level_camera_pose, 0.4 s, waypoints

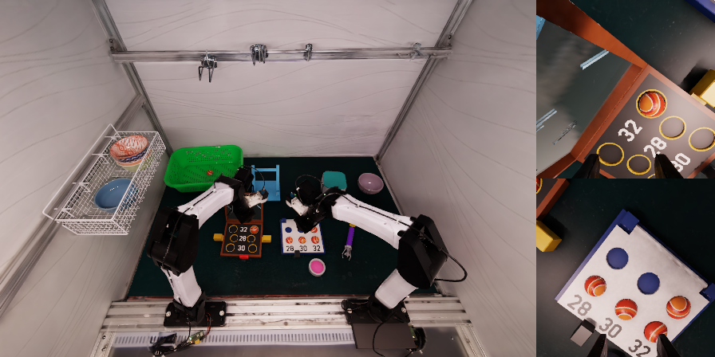R 128 753 407, -18 96 21, 77 0 64, 37. L -94 772 457, 15 98 13, 55 3 -84, 39. Camera 874, -1 76 65, 100 1 0
R532688352482596521577500564037 L476693364515598513555503416039

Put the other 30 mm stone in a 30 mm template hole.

L481702362519597518551505414040
